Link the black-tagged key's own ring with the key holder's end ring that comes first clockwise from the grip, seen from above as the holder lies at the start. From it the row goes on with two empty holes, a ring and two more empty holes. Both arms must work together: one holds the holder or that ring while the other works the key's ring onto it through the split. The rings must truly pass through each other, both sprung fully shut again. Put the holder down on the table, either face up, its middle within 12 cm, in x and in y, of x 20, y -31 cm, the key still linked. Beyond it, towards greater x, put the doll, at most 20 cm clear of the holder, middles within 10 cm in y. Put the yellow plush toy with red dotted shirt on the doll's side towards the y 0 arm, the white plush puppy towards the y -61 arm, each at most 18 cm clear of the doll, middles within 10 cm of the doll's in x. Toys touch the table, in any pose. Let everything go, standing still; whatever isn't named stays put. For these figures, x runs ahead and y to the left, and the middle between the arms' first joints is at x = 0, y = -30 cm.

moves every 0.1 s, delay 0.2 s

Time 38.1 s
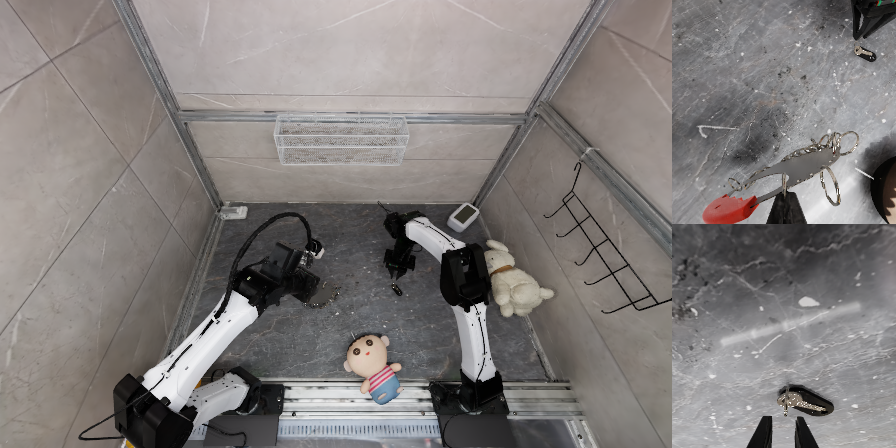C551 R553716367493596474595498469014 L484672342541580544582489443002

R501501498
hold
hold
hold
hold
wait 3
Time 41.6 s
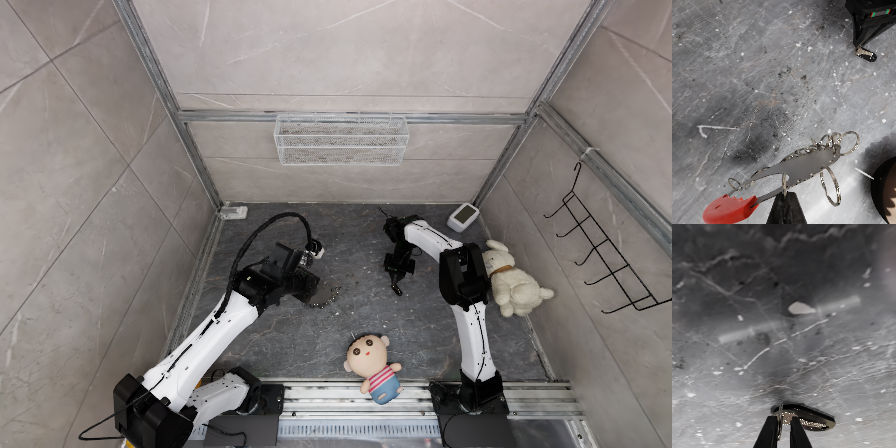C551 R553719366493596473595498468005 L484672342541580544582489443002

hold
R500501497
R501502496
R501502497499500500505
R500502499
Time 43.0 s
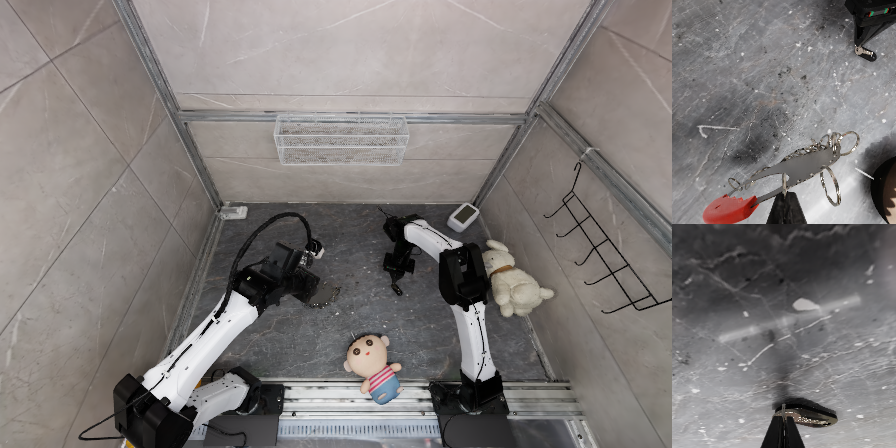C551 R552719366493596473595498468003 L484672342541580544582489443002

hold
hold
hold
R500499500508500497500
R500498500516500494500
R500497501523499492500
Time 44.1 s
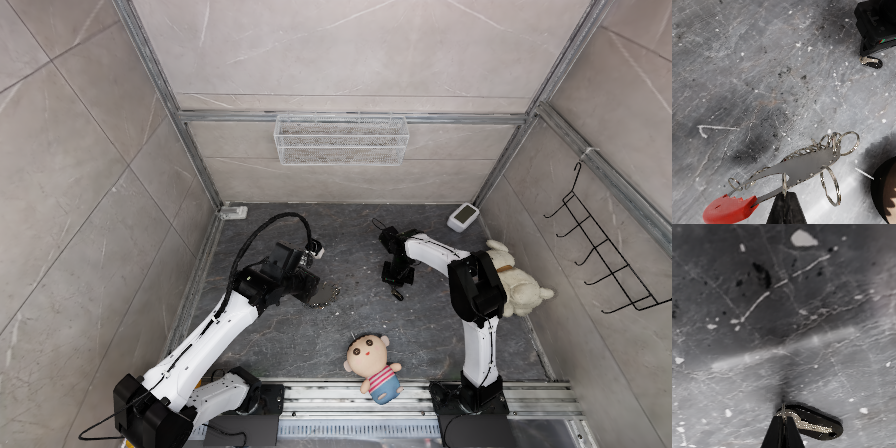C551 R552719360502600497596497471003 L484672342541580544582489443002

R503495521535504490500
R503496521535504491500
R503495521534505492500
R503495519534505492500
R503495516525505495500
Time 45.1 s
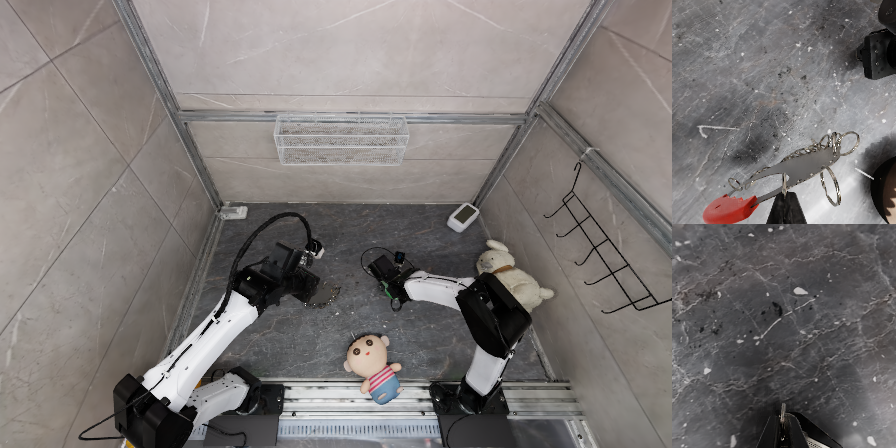C551 R551719363518586548596496472014 L484672342541580544582489443002

R502495508505503500500
R502497505503502500500
R502498503
hold
R501500500493500502500
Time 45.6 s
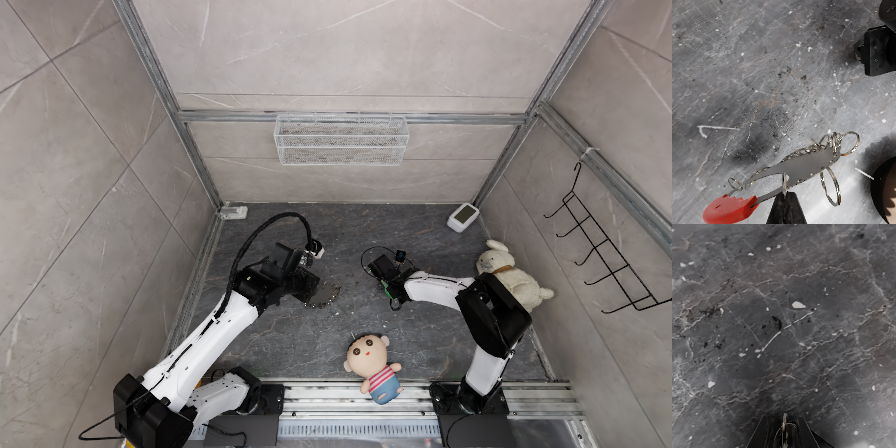C551 R551718365519584551595498469014 L484672342541580544582489443002

R501500500485500505500
R499500500478500507500
R496499497473499509500
R495502490470497510500
R496504484468496510500
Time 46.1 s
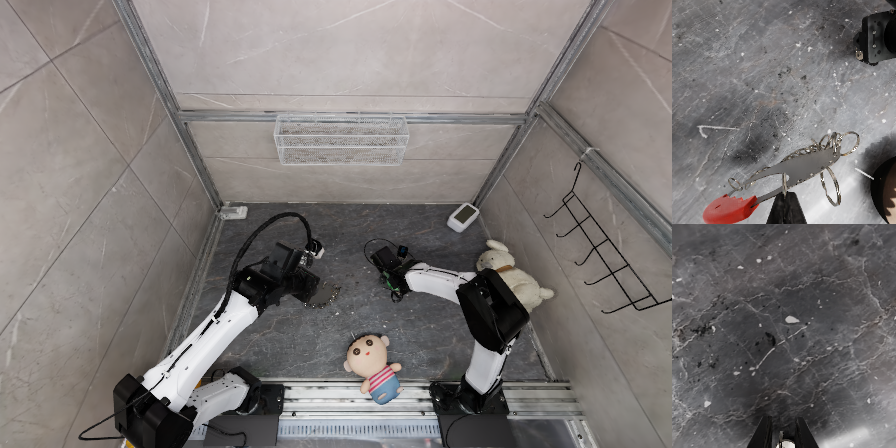C551 R553717369516590541594499465014 L484672342541580544582489443002

R497504481467495510500
R496503480466495510500
R495501479466495511500
R495500478466495511500
R495498477466496512500
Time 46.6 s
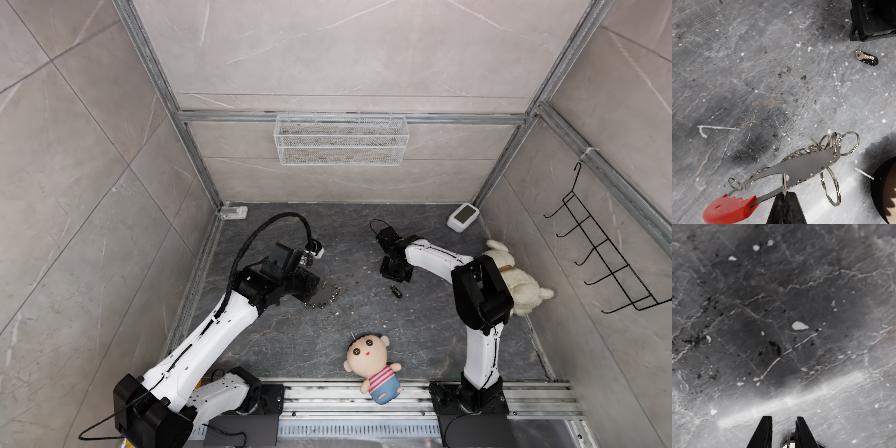C551 R552718370506599511594498465014 L484672342541580544582489443002

R496497476466496512500
R496495475474496510500
R496494475481496507500
R495492476487497505500
R495492483491497504500
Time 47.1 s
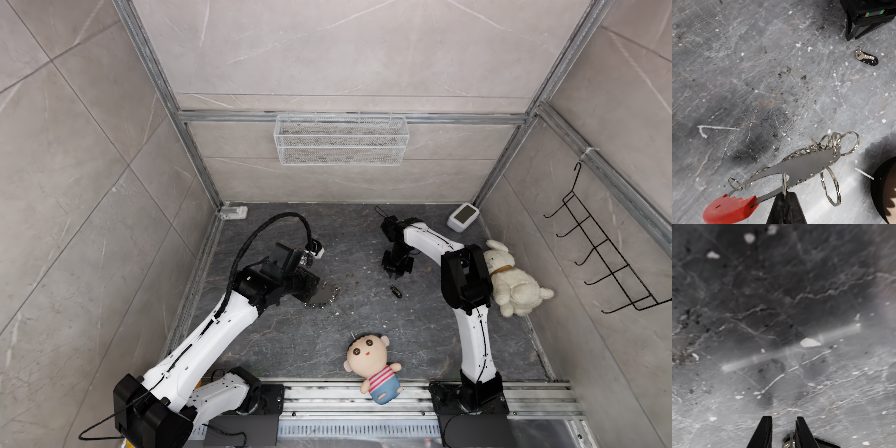C551 R553720369498599484594497466014 L484672342541580544582489443002

R494493487493498504500
R494494489494498504500
R495495491495498504500
R497497494496499502500
R499499496
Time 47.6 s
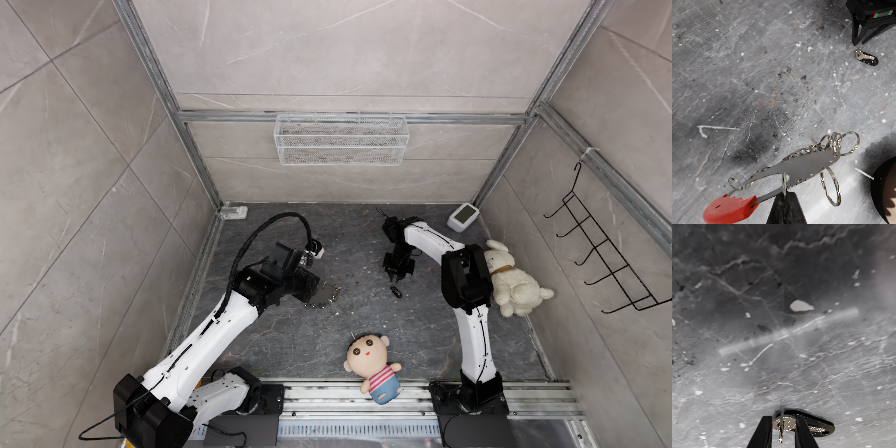C551 R552718366495597478595498468014 L484672342541580544582489443002

hold
hold
hold
hold
hold
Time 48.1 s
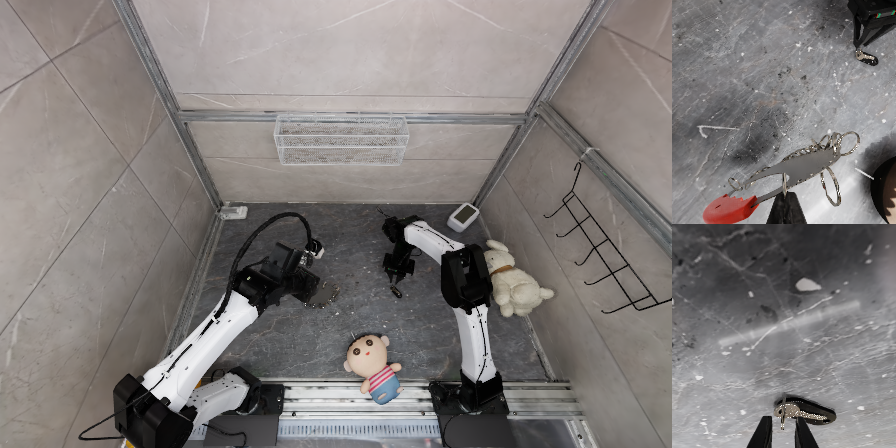C551 R552718365494597476595498468014 L484672342541580544582489443002

R498494493503498499500
R495488486505497499500
R488488474510494498500
R480483472517491498500
R480483481519492499500
R482490490520495500500
R487498496519497500500
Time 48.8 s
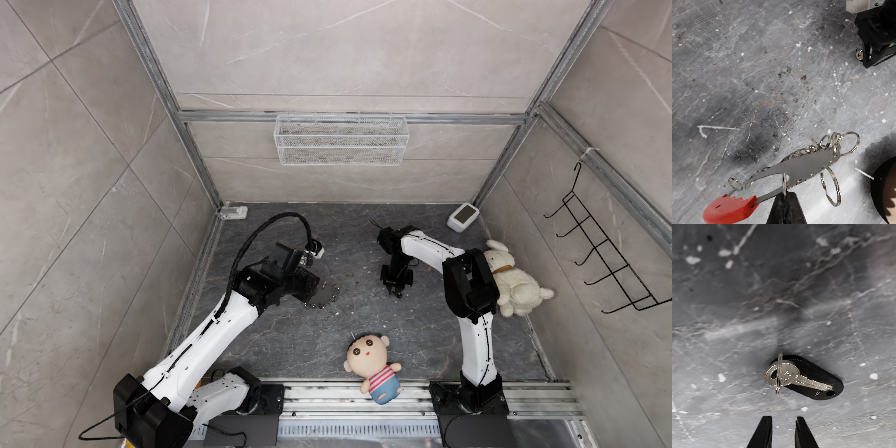C551 R546716351499598480598497480014 L484672342541580544582489443002

R492501495517498500500
R493497502515499500500
R491495505514500501500
R492495506513500501500
R494496503512500501500
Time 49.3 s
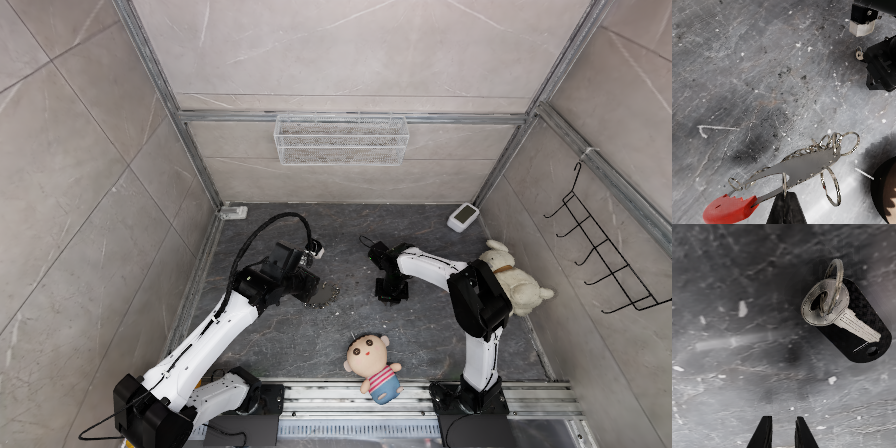C551 R544719346502599490599497485014 L484672342541580544582489443002

R494495502511500501500
R494494503511500502500
R494494503511501502500
R495494503511501502500
R495493504510501501500
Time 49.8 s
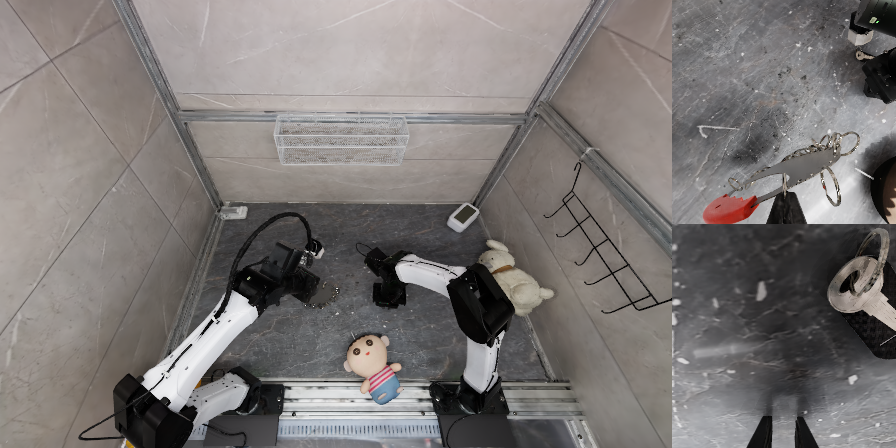C551 R543722343502600494599497487014 L484672342541580544582489443002

R496492507509501502500
R496491509508501502500
R498490508508502502500
R498490508507502501500
R499490507507502501500
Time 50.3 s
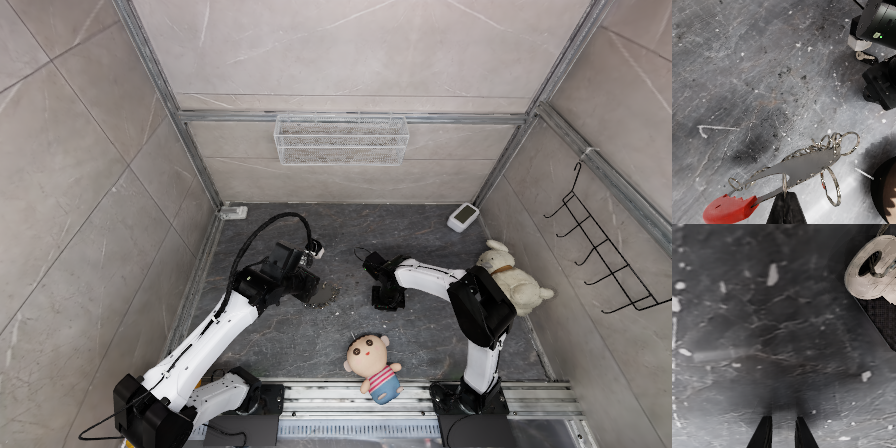C551 R542722342502600496599497488014 L484672342541580544582489443002

R499490507507502501500
R499491506506501501500
R499495504504501501500
R499499502
hold
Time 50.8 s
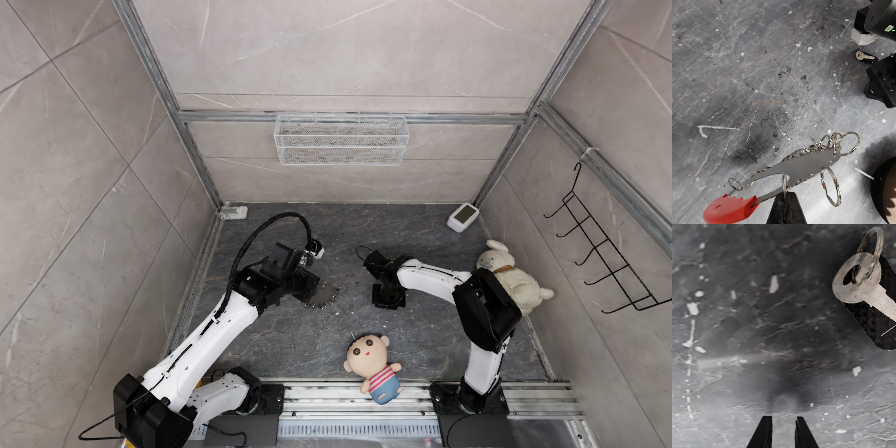C551 R542720344501600502599499486014 L484672342541580544582489443002

hold
hold
hold
R505493510493503501500
R510484520488506503500
R513479529483508505500
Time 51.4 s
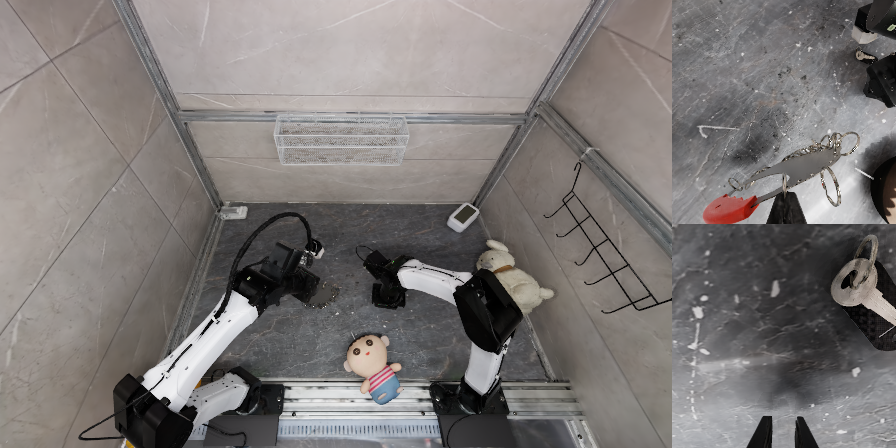C551 R541719344501600502599499486014 L484672342541580544582489443002

R519483529478508506500
R520496517475506505500
R517504508475504505500
R510507497480501504500
R507507496482501504500
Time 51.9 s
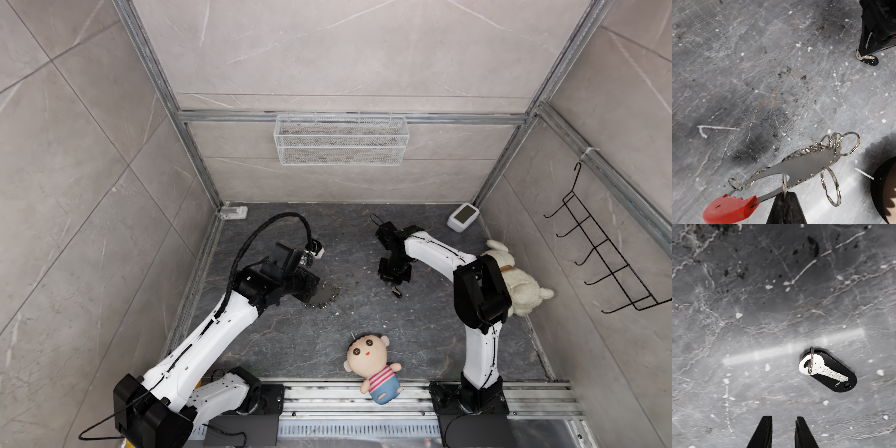C551 R548712361494599489596503471014 L484672342541580544582489443002

R506507498484501505500
R506507503486502505500
R507508502487502504500
R506510497489501503500
R501511493491500503500
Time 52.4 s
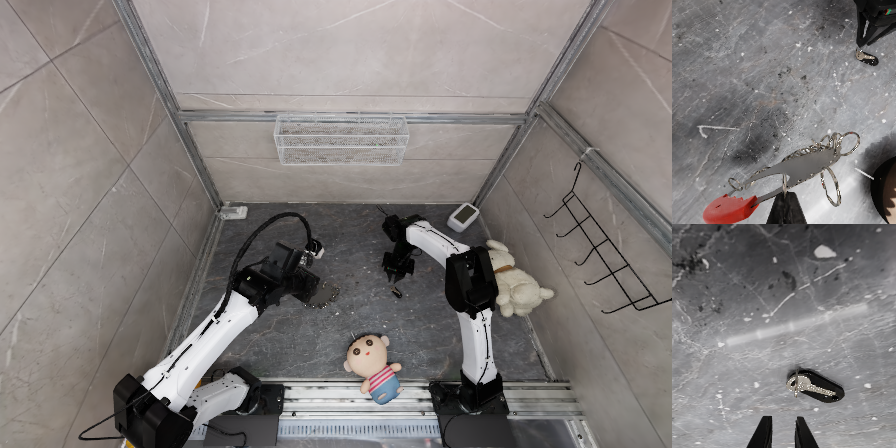C551 R551713364490597477594502467014 L484672342541580544582489443002

R500511491492499503500
R499513491493499503500
R499516490493499502500
R499518490493500502500
R499515492494500502500
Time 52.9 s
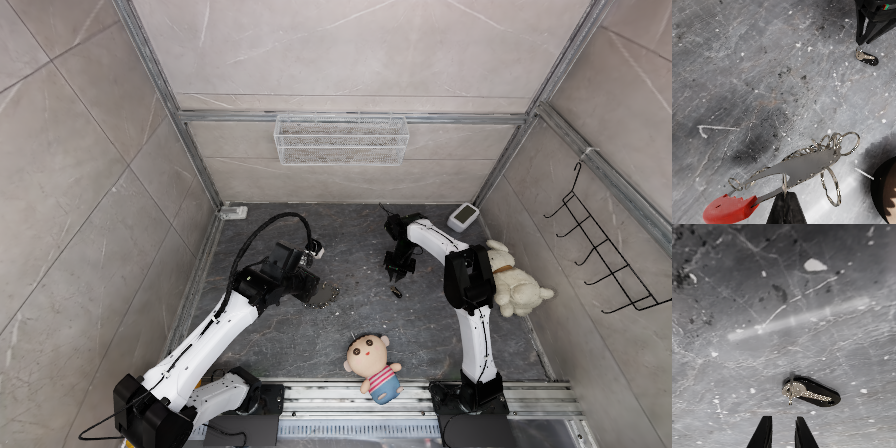C551 R551714364489596475594502467014 L484672342541580544582489443002

R499513494494500502500
R499511495495500502500
R499511495494500502500
R499511495494500502500
R499511495494500502500
R499508495495499502500
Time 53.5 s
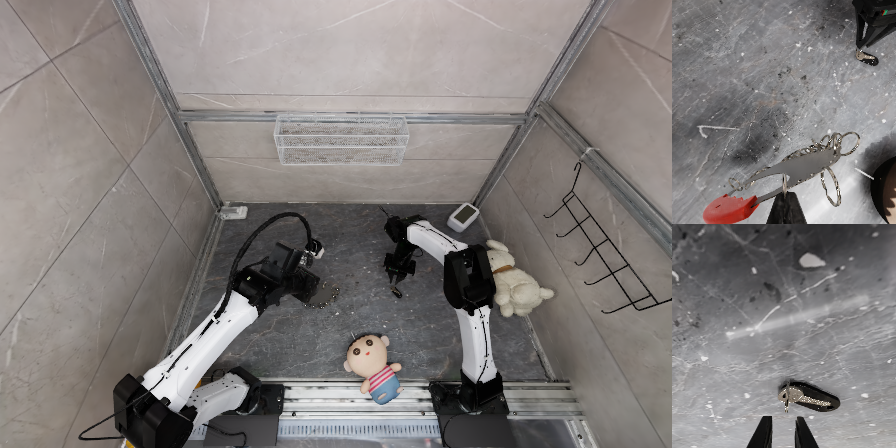C551 R551716363489596473594502467014 L484672342541580544582489443002

R500503497497499502500
hold
R501498500
R501498500
hold
